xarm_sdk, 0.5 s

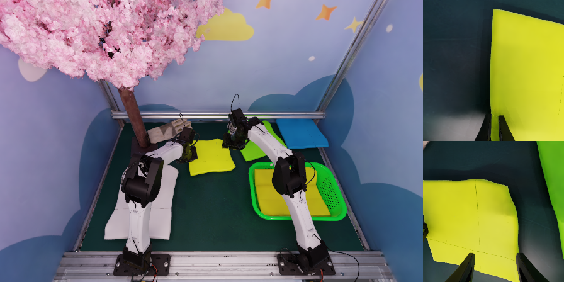R 495 -37 90, 26 32 -91, 10 -95 -30, 51. L 471 164 27, 42 -4 -91, 17 -98 13, 9. Camera -120 54 879, 64 -1 -77, 0 -100 1
right.set_servo_cartesian([495.5, -36.6, 89.7, -161.5, -16.1, 0.6])
right.set_gripper_position(469)
left.set_servo_cartesian([471.2, 164.0, 27.2, 172.1, -23.8, 13.1])
left.set_gripper_position(85)

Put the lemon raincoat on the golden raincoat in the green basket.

right.set_gripper_position(476)
left.set_servo_cartesian([471.0, 165.4, 24.0, 173.6, -25.6, 8.6])
left.set_gripper_position(0)
